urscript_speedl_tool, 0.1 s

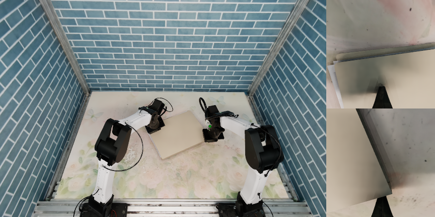R 272 872 479, -1 100 8, 100 0 9, 0. L -24 867 554, 15 94 30, 90 -26 36, 0. Camera 896, 1 78 63, 100 -1 0

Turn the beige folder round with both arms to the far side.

speedl(in_tool([0.087, 0.018, 0.003, -0.02, 0.05, 0.09]), a=5) # right
rq_move(255) # right
speedl(in_tool([0.001, 0.009, 0.000, 0.00, 0.00, 0.00]), a=5) # left
rq_move(255) # left
